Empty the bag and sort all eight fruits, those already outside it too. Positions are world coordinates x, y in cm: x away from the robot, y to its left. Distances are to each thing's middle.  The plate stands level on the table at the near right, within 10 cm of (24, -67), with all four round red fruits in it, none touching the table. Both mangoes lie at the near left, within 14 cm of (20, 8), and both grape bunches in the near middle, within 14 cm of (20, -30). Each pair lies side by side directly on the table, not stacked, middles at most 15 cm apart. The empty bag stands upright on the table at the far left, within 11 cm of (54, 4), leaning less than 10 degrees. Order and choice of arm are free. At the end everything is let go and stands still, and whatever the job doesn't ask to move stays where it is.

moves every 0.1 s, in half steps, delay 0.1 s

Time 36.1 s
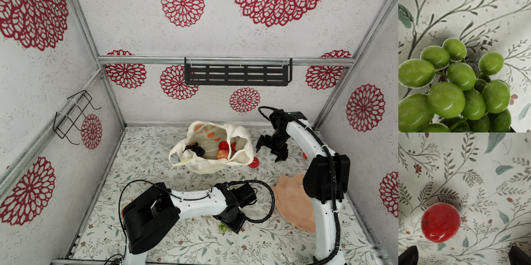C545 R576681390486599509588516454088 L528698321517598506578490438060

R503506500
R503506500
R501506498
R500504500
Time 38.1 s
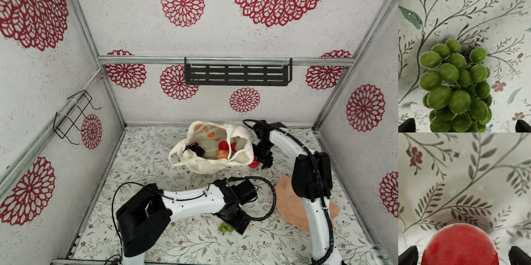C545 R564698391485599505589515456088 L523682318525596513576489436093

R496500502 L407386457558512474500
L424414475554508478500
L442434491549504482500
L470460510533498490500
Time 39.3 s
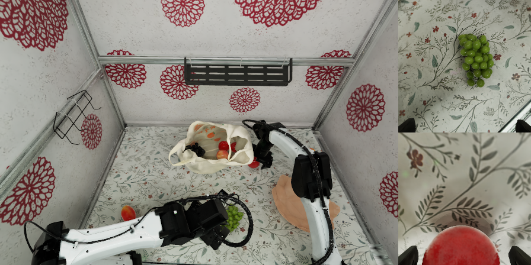C545 R564698392486599506589515456088 L509667312537585538571500429093

L502494501
hold
hold
hold
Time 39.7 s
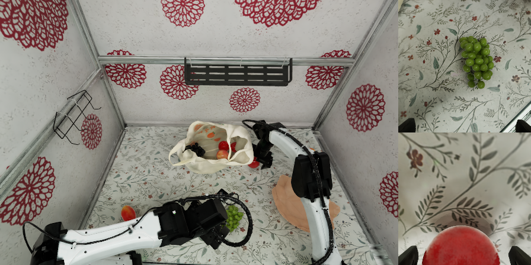C545 R564698392486599506589515456088 L509667312538584539571500429093

R499498502500500500460
R499498502500500500460
R500496503500500500460
R500496503502500501460
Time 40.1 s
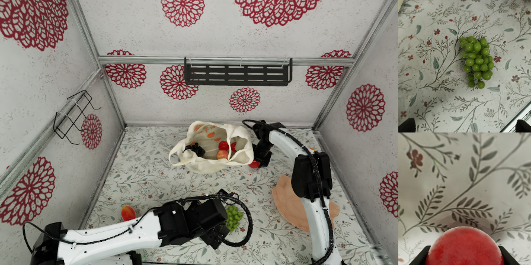C545 R564698392486599506589515456060 L509667312538584539571500429093

R499496504503500500460
R499496504502500501460
hold
hold
R500496503
R500496503
R500496503
R500496503
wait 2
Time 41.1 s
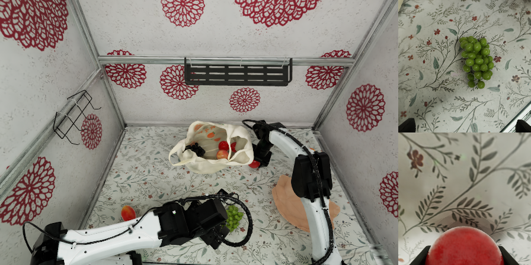C545 R563698392486599506589515456060 L509667312538584539571500429093

hold
hold
R498484499
R498470499
R503436500 L505496526499504502500
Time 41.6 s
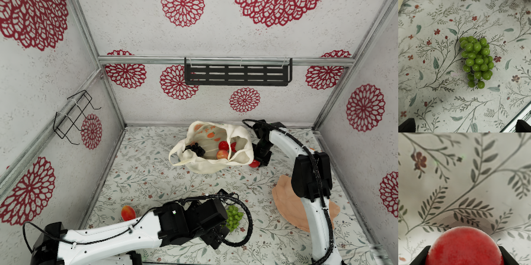C545 R563696393486599507589516456060 L509667312538584539571500429093

R509410494498502499490 L510490553499508504500
R559418485500516493490 L516482601500514510500
R611448469497530488490 L520476629500522513500
R649470433492534481490 L518474645501526516500
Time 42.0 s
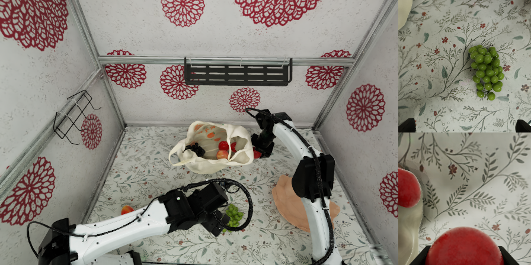C545 R571684392488599510586515451060 L512664330534586538570503429093

R661454421500534477490 L513474645499530517500
R632434402507520475490 L505476639498532519495
R601424394512508474490 L497476639497530520495
R586444384511500476490 L483490635496530522500
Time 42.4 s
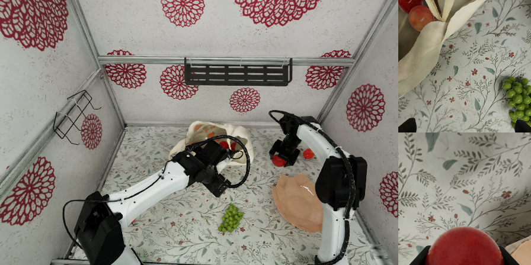C545 R590678377498600508579507440059 L513659355531588537564509424089

R587472375510498477490 L471502634496532522500
R593510375507500480490 L453530628493536522500
R598534378506500482490 L444548623494540521500
R579562409508498486490 L435572609495546519500
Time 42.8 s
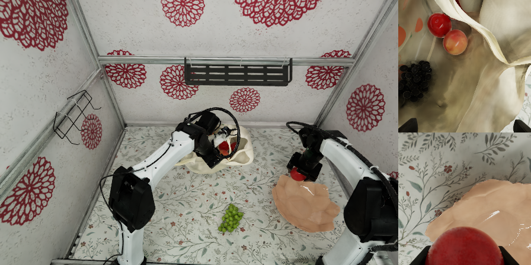C545 R603677354505599509579501438059 L508659381526590534554516417089

R563580437510496487490 L433584598495550516500
R540582477510494490490 L446578574496546512500
R525574504512494491490 L460566560498542506500
R517552521513494492490 L483538525498532503500
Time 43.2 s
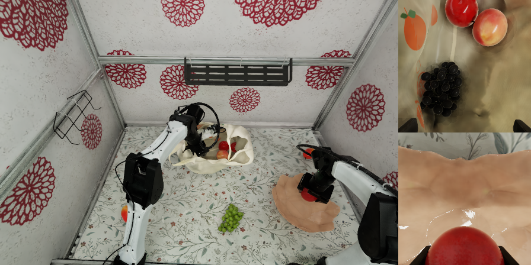C545 R609690344507599509579500438059 L497672397524593529536519409089

R514544518509496492490 L499516504498522499500
R511534508505498494490 L508504493497514498500
R512524501502498494490 L508502493496508495500
R508516496 L508502493496504495500
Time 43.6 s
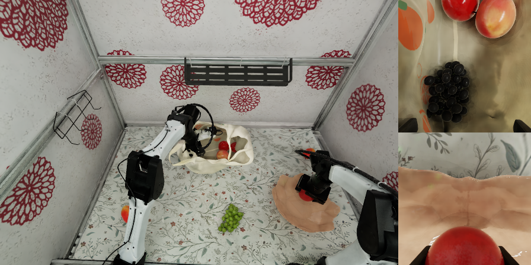C545 R610694347508599514579502439059 L496673399525593528529520406089

R508514493 L505504494495502496500
R508514489496500495490 L502506494
R508514486495500496490 L501506496
R507512488495500496490 L501504498
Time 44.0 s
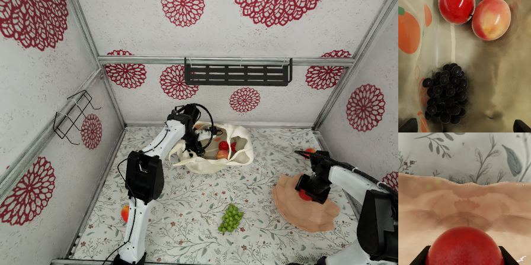C545 R610694347509598515580501439059 L497673398527593526528518406089

R505506494 L500504500
R504504498 L500504500
hold
hold
